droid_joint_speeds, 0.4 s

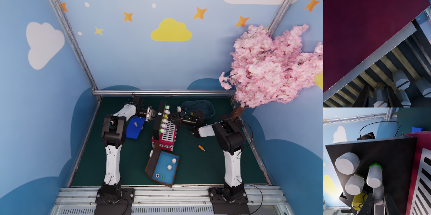R joints 22 122 61 63 -56 96, 414 6 164, 22 97 2, -9 4 -100, 18. L joints -9 130 100 -42 84 -67, 424 61 164, -14 -99 -10, 75 -17 64, 27. Camera -131 65 903, 65 -1 -76, -1 -100 1

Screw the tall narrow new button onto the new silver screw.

[0.00, 0.00, 0.00, 0.00, 0.00, 0.00, 1.00, 0.00, 0.03, 0.05, -0.11, 0.01, 0.08, 0.91]
